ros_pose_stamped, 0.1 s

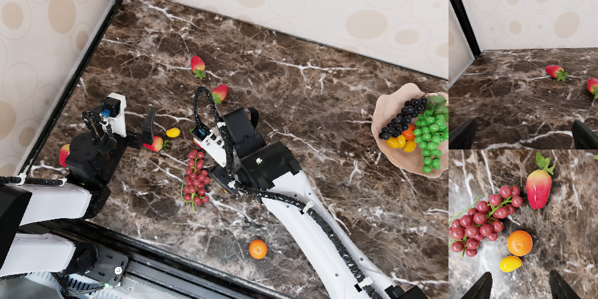R 303 55 101, 12 32 -94, 94 -34 0, 59. L 363 317 106, 97 7 -23, 6 -100 -7, 94. Camera 156 14 748, 27 9 -96, 33 -94 0
right_pose: {position: {x: 0.3029, y: 0.0554, z: 0.1012}, orientation: {x: -0.807, y: -0.565, z: -0.141, w: 0.097}}
right_gripper: {position: 0.0587}
left_pose: {position: {x: 0.3627, y: 0.3173, z: 0.1064}, orientation: {x: -0.784, y: -0.001, z: -0.619, w: 0.043}}
left_gripper: {position: 0.0938}

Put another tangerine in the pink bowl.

right_pose: {position: {x: 0.3023, y: 0.0559, z: 0.0984}, orientation: {x: -0.805, y: -0.569, z: -0.139, w: 0.099}}
right_gripper: {position: 0.0590}
left_pose: {position: {x: 0.3627, y: 0.3173, z: 0.1066}, orientation: {x: -0.784, y: -0.001, z: -0.620, w: 0.043}}
